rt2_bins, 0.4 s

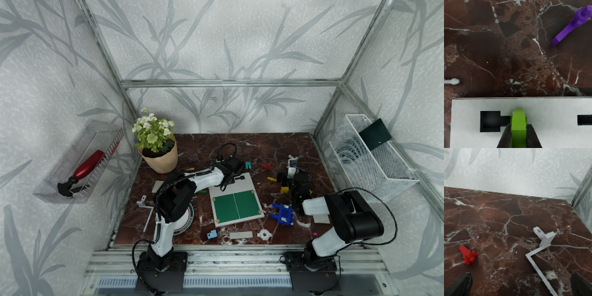R 391 -287 110, 95 -10 -31, -5 -99 16, 94. L 375 57 52, 49 7 -87, 20 -98 3, 12. Camera -125 54 902, 64 0 -77, 0 -100 -1

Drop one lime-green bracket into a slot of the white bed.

0 128 128 128 128 128 128 0 126 129 126 130 131 127 169
